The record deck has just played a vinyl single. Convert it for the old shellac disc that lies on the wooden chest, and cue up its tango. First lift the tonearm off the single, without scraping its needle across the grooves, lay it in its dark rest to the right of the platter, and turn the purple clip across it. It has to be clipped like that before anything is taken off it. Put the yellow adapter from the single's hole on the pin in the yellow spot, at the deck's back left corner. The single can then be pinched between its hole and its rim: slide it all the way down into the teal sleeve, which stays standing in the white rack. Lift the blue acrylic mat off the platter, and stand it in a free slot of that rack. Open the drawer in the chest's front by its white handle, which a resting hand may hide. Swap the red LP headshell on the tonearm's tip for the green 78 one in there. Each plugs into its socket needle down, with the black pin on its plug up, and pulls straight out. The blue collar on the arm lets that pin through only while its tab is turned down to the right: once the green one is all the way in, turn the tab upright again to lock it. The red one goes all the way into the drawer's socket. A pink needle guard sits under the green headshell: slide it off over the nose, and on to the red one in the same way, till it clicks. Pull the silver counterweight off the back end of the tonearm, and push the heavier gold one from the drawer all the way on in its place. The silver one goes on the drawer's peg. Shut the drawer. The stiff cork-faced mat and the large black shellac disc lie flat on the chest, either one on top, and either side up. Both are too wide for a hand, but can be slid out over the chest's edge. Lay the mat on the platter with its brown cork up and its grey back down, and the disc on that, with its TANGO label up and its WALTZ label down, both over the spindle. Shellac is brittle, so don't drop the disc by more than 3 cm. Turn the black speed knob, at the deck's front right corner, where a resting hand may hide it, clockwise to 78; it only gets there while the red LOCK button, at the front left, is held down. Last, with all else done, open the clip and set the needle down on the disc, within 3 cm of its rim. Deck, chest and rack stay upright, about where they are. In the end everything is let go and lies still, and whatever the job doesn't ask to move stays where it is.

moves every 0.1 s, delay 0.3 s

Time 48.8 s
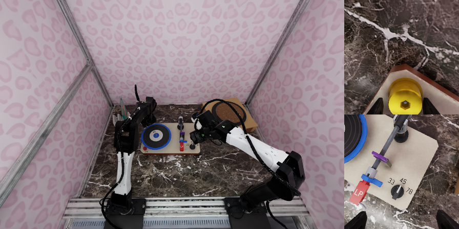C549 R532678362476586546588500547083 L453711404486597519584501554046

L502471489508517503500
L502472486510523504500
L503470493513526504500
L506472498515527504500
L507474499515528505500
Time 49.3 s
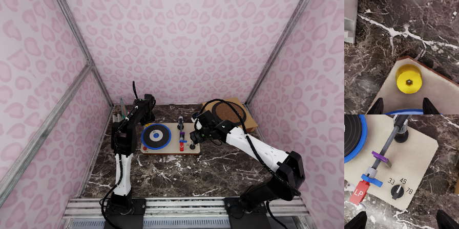C549 R532678362476586546588500547083 L452702401486597522588502548046

L508475499515528505500
L509474499516528506500
L510474499517528506500
L510473499517528507500
L510473499517528508500
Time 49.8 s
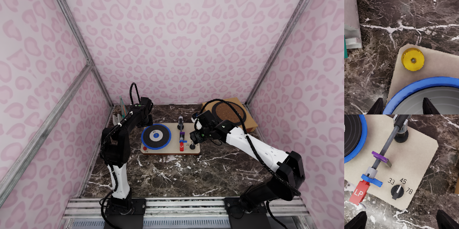C549 R532678362476586546588500547083 L451697394489593534598503521046

L510472500518528508500
L510473499518527509500
L510472499518527509500
L510472499518526510504
L510471499519526511500
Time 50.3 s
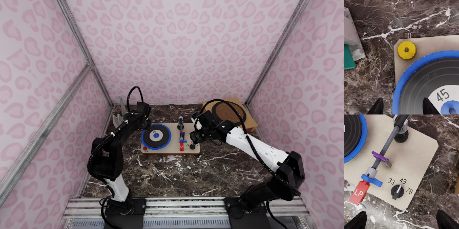C549 R532678362476586546588500547083 L452692387494588548599511492046

L510471498519525511500
L510471498519525512500
L510471499520525512500
L510471498520524513500
L510471497521524513500
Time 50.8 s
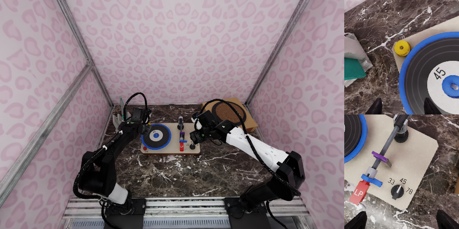C549 R532678362476586546588500547083 L452687381498580560591526468049

L510469497521523514500
L510469498521522514500
L510468498522522515500
L510469497522521515500
L510469495522521516500
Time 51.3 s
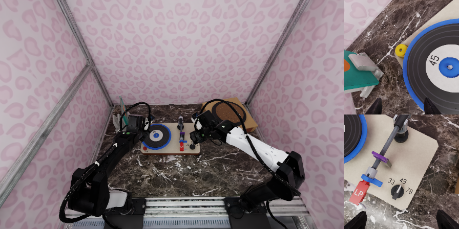C549 R532678362476586546588500547083 L453682375503571571575546452049

L511468495522520516500
L511468495522520516500
R494502503 L510468495523519517500
R488504506 L510469494523518517500
R475507512 L510469495522516516500
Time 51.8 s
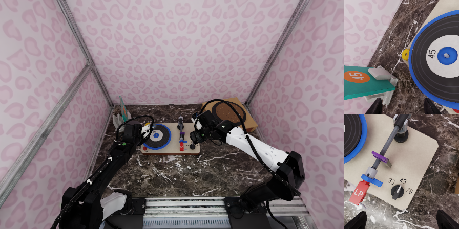C549 R532678362476586546588500547083 L453677370507559580552566446049

R463509518 L510469496521515515500
R460505521 L509471498520513513500
R459502523504502502500 L509472497519512512500
R458501524504503502500 L509473497518512512500
R455502525504503502500 L509472496519511512500
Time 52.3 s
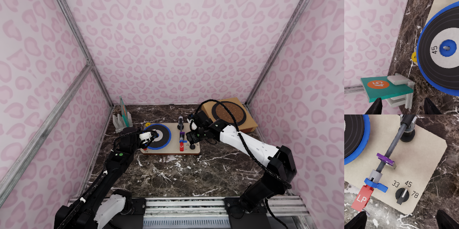C549 R526682364477588542587499549083 L454672365511548587527583451049

R454505525504503502500 L509472496519511511500
R456507524503503502500 L509473495518511511500
R456506524503503502500 L508473495518510511500
R456506523503503502500 L508475497516509509500
R457508521502502501500 L508477498515508507500
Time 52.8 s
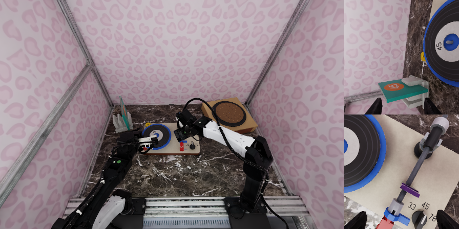C549 R510686371477587543588499548083 L454669362514539591509591460049

R460510518 L508479500513507505500
R474508512 L508480501511506503500
R479508510 L508480502510505501500
R481507508 L507481503510504499500
R478506511 L507481503510504499500
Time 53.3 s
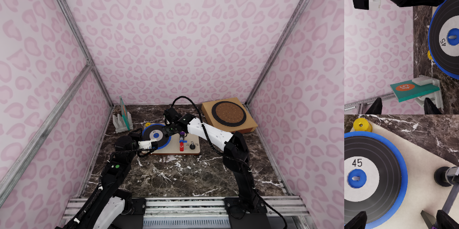C549 R493690380475586545588501548083 L455667359516533593496594467049

R480509507 L507481502509504498500
R484510504 L506483502508503498500
R488508504 L504485502507502499500
R491506503 L503490502505501499500
R494507502 L501495501
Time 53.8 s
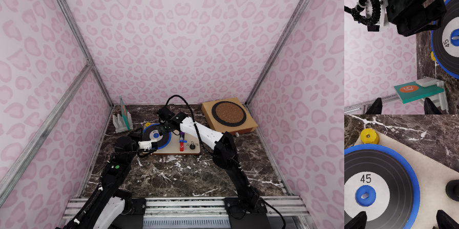C549 R485692383475586545588501547083 L456665360518530594494595471049

R496510501
R495512501
R494514501
R494515501
R494513501
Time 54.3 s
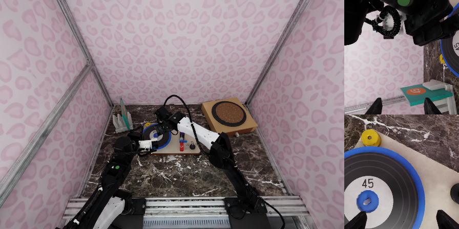C549 R483693384476586545588500547083 L457661360520524595495597476049

R495512501
R495510502
R495511502
R495510502
R495508501
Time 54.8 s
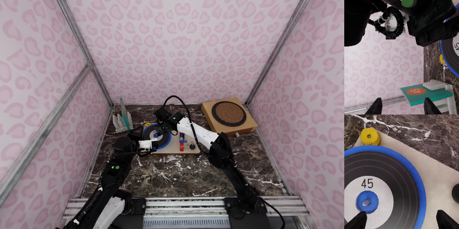C549 R483694384476586544588500547083 L457661360520524595495597477049

R497504501
R498499501
R500497502
R500497501
R500498500
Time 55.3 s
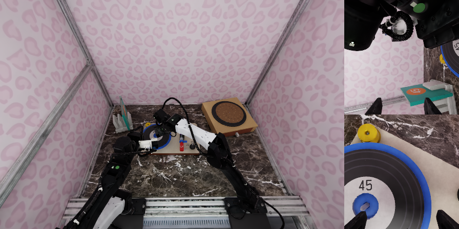C549 R482698384477587545588499547083 L457661360520524595495597477049

R501498500
R501498500
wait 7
R500503501500501501500
R500508501
R500507501
R499506502
R498503503
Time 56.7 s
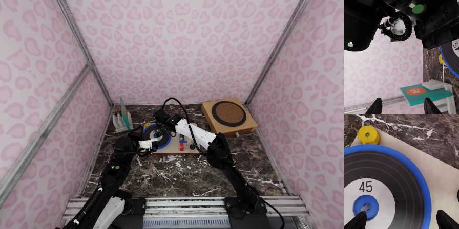C549 R482698385477586545589499546083 L457662360520525595494597476049

R498505502
R499503502
R499502502
R498501502
R499504502
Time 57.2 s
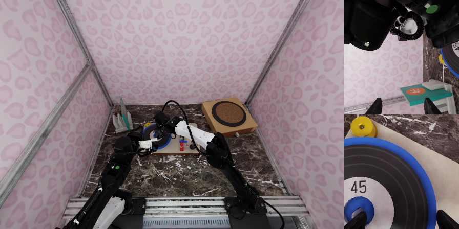C549 R482703384478587545589499546083 L457662360520525595494597476049

R499500502
hold
hold
R502499499
R502499499
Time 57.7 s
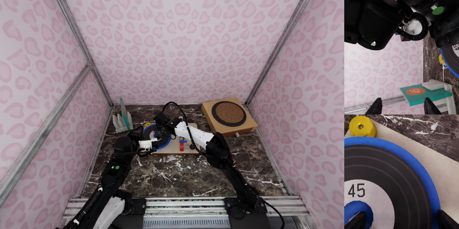C549 R481705385477586546589500546083 L457662360520525595495597476049

R503499499500500500495
R503499499499500500495
R502499499499500500490
R501499499499500500490
R501499499499500500490
